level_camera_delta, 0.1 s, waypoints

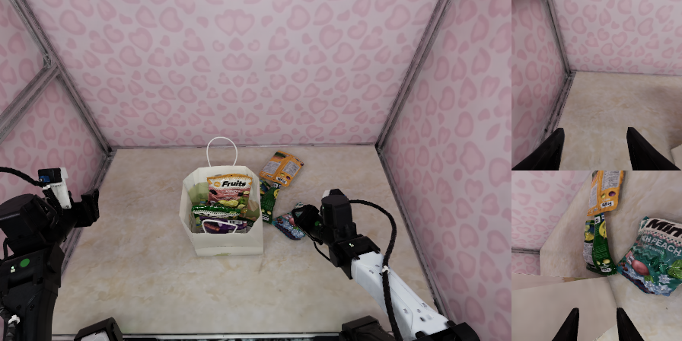R 115 723 433, -42 58 70, 65 73 -22, 36. L -441 578 411, -9 35 93, 100 0 9, 64. Camera 880, -1 77 64, 100 1 0

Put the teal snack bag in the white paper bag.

R515533497498519517500 L501500499500500499499
